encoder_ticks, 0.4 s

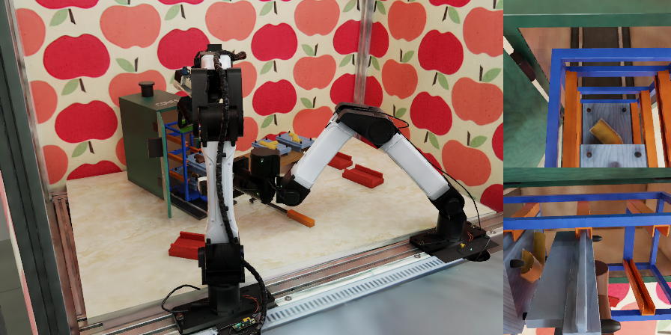R joints 62 136 80 57 43 -91, 382 163 133, 95 31 1, -1 0 100, 14. L joints -21 101 100 -52 -27 -31, 450 215 249, 66 23 -71, 33 -94 0, 46. Camera -699 577 632, 83 -40 -40, -43 -90 0
2751,3590,2960,2692,2543,1014,14,1812,3193,3185,1460,1740,1698,46

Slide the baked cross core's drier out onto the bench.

2815,3461,2786,2791,2618,1016,0,1809,3184,3176,1459,1743,1694,30
